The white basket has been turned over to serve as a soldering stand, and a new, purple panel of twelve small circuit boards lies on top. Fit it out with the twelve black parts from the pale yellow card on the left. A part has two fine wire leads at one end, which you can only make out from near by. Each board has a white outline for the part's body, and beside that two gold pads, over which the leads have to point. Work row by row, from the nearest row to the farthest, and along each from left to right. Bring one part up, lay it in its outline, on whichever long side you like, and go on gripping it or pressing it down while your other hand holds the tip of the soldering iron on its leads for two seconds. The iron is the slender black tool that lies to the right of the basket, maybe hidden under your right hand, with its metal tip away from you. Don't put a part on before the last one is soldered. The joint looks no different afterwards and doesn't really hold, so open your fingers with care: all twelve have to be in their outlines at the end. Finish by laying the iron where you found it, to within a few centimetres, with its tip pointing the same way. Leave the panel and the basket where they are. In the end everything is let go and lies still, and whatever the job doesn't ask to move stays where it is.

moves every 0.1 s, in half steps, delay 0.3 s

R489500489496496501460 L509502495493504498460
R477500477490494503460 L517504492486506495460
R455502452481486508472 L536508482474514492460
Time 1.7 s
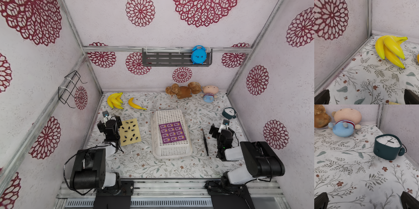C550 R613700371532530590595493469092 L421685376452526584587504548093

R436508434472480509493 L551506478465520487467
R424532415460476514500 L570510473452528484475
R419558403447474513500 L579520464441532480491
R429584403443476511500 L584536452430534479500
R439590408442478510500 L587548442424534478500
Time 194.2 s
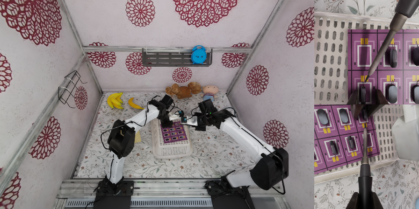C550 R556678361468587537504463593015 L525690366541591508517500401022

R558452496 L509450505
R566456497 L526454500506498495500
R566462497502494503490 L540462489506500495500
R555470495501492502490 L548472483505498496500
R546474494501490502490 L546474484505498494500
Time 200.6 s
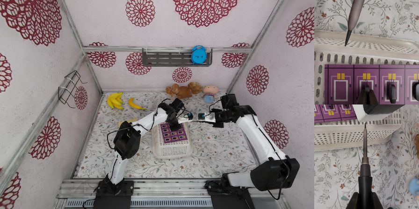C550 R577669362467587537503462592015 L538690361541591509518501402004

hold
hold
hold
hold
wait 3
L499496498500500500519
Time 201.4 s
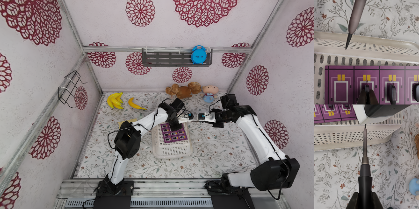C550 R577669362467587537503462592015 L538690361541591509518501402004

L500492500500500500519
L498486501500500500512
L500482503
L498478501
L496478501
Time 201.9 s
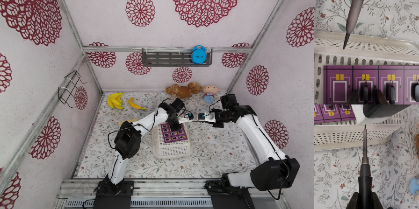C550 R577669362467587537503462592015 L538690361541591508518501402022

L493468501500494500500
L488456501500490500500
L458450508500470500500
L427448511501450502500
L383458515501428502500
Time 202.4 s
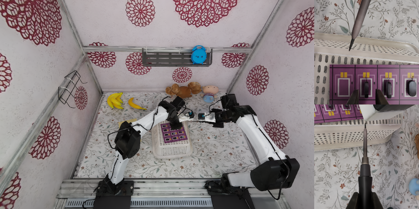C550 R577669362467587537503462592015 L538685361541591508519500402022

L353458526506410501500
L337464538509400498500
L342472547512396499500
L345486545512394499500
L345494542512394499500
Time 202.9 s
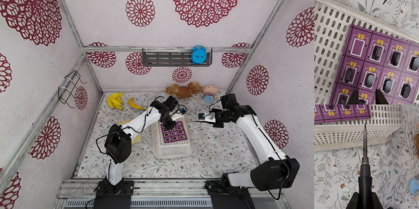C550 R577669362467587537503462592015 L522682360533593517550498413022

L344504538512394499500
L341508537512394499500
L343520533513394500500
L345530529514394502500
L347540525514394502500
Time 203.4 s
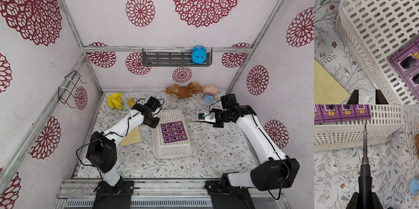C550 R577669362467587537503462592015 L494684365515593533591500459022

L349542524515394503500
L357542525515398503500
L364546525514402505500
L383556523512410506500
L396566520508418507500
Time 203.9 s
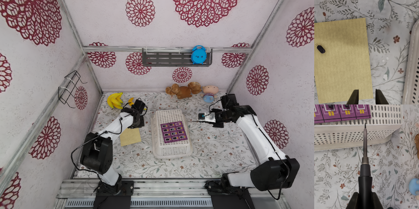C550 R577669362467587537503462592015 L466694368491593534597501522022

L418562516508436507500
L434554516509450508500
L449538512509468508500
L460528511507480509500
L467516503505486509500
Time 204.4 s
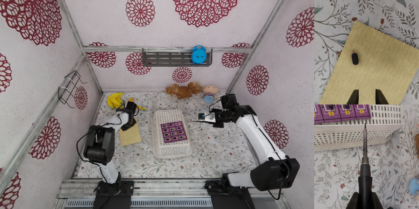C550 R577669362467587537503462592015 L449707373474593526573501568022

L472508499505490509500
L474502495502492509500
L474500492502494509500
L473502491500494510500
L473502491500494510500
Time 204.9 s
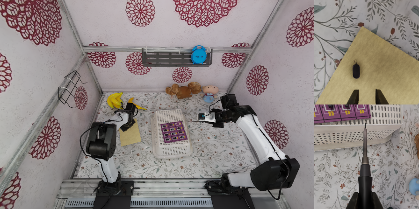C550 R577669362467587537503462592015 L447711375473592527569499573022

L477500490501496507500
L486498495502498506500
L493494498
L500490503
L501490502
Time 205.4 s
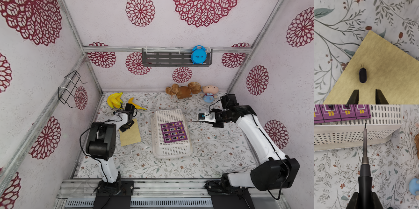C550 R577669362467587537503462592015 L444712374469592526567502574022

L501492502
L504492502
L503494500
hold
hold
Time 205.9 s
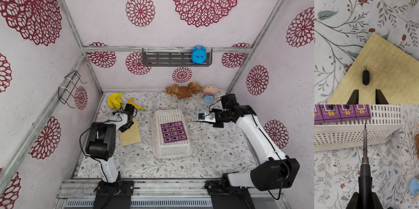C550 R577669362467587537503462592015 L443711374468591527567502575022

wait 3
L497506502
L494510505
L489518509499498498500
L483526511
L483534508
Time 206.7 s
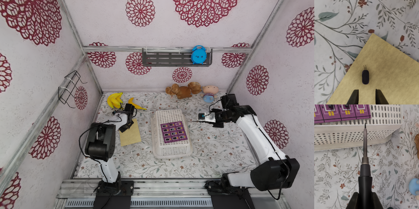C550 R577669362467587537503462592015 L443711374468591528567501574022

L489542506
L496542501493500501500
L500538500494500499500
L500528500
L499524498
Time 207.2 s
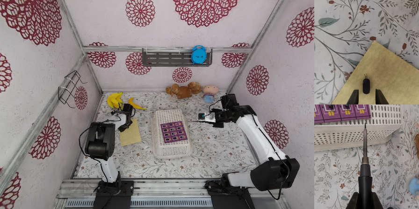C550 R577669362467587537503462592015 L441713376467590528565500576022

L499522498494500499500
L499522498494500499500
L498522497493500498500
L498522497493500498500
L499518498494500499500
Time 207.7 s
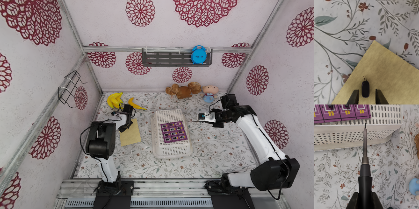C550 R577669362467587537503462592015 L441714376467590529565500576022

L502512499
L504504502
L504500502
L504498502
hold
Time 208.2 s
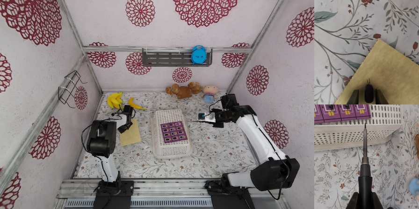C550 R577669362467587537503462592015 L440717375467591526565502576022

hold
L501498502500500500486
L501498502500500500486
L501498502500500500493
hold
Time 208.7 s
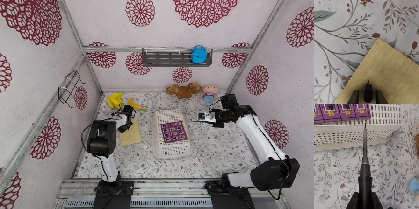C550 R577669362467587537503462592015 L441717375468591526565502576015

hold
hold
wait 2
L500488500
L500478497
L506454498500512500500
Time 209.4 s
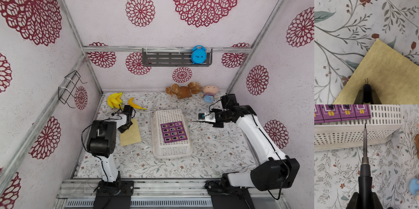C550 R577669362467587537503462592015 L441717376468591526565501576009

L512432496500526500500
L532406495503548500500
L550384496504564499500
L586384494504584499500
L615394489503596500500
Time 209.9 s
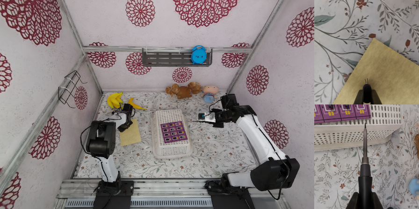C550 R577669362467587537503462592015 L441712375469592526570503572009

L636410483498604501500
L642420481498608501500
L643424482501608502500
L644426479503608500500
R498502501 L648432478503608500500
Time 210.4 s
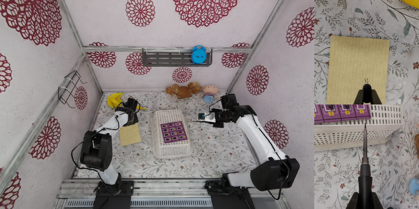C550 R577669362467587537503462592015 L460693375488591539596501527009

R496506501 L652440478503608498500
R490510500 L655464478502608499500
R483514501 L656488472498610501500
R480522500 L655500471498608501500
R472528499 L652500470499606498500
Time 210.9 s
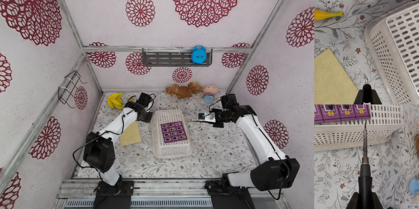C550 R577669362467587538503461592015 L488680373515590540592502461009

R474530500 L639500473500596497500
R476528501 L629504473500590497500
R480526503 L607512475499578496500
R482524504 L594518477499568496500
R486522501 L574526481498546497500
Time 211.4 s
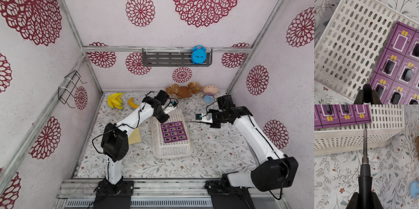C550 R573671363467587538504461592015 L518680371534591523551503414009

R488522501 L562526485498530497500
R492520499 L546522487498516494500
R492518499 L535516493498510494500
R493518498 L523506497499506493500
R495518496 L520500500499504493500
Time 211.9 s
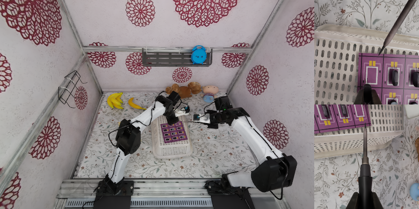C550 R571673363467586539504460592015 L533686370538592510521502402009

R495518496 L517496499501504492500
R495518496 L517494499501504492500
R495516496 L517494499501504492500
R496514498 L517494499501504492500
R497508500 L514496499501504494500
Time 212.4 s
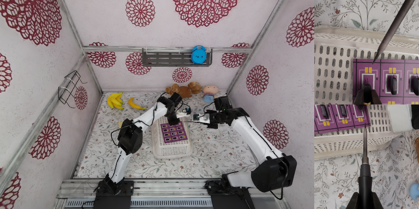C550 R571674363467586539504460592015 L535688369538592509519502402009

L510498497
L506500498
hold
hold
hold
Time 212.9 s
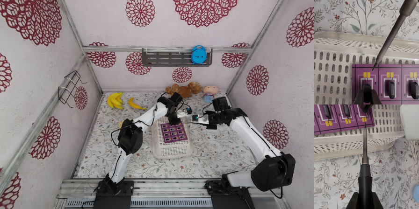C550 R570675363468587537504462592015 L537687369541591508517501401009

hold
R496502501 L497506502
R491506505 L494510502
R492506503 L494508502
R491508505 L496512501
R491510505 L495516496
R492510503 L495518496
R494510502 L492520496
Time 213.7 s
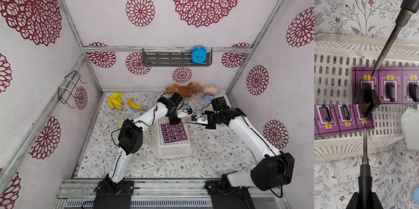C550 R569676364467587537503462592015 L537687369542590509517502401009

R497510502 L492516496
R497510502 L492516496
R498510501 L492514496
R500508500 L493510498
L493508498
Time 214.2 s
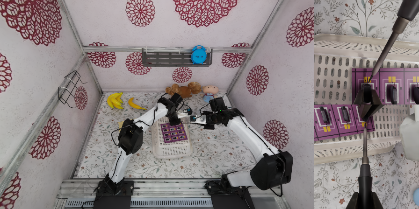C550 R567677364467587537503461592015 L538689369542591509517502401009

L492508496
L492508496
L492508496
L496502498
L495502496
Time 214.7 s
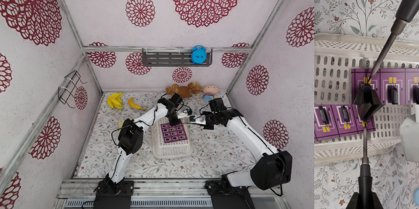C550 R567678364467587538504461592015 L537690369541591508517501401009

L495502496
L495502496
L494502495
L495502494
L495502496
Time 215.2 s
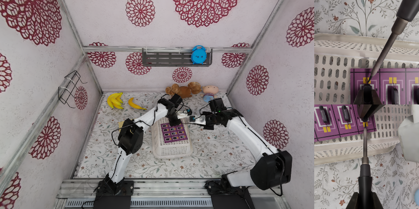C550 R567678364468587537504462592015 L538690369542590509517502401009

L496502498
L496502498
L498502497
L498500497
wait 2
R503494500 L497496500
R507492499 L497490500
R512488499 L497488500
R514484499 L497484500
R513482497 L501484502
R513480497 L504484505
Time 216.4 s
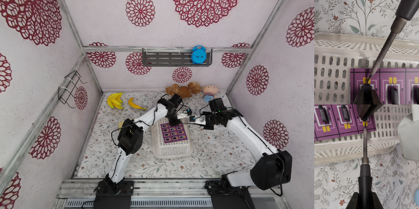C550 R567678364468587537504462592015 L537690369541591508517501401009

R510480497 L506486508
R506480498 L507486509504500495500
R506480498 L509486511505500494500
R506480498 L510486510505500494500
R506480498 L509486508504500495500
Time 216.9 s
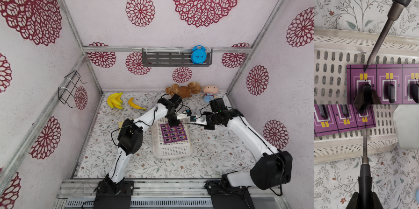C550 R569679364468587537504463593015 L536690368540592506517500401009

R503482498 L509486508505500496500
R499486498 L509486508505500496500
R496492498 L508492507
L504498505
L502500503
L502500503
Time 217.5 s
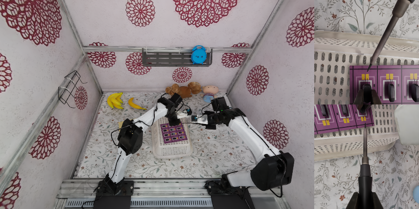C550 R570676364468587537503461592015 L537688368541591507517501401009

L504500502
hold
hold
hold
hold
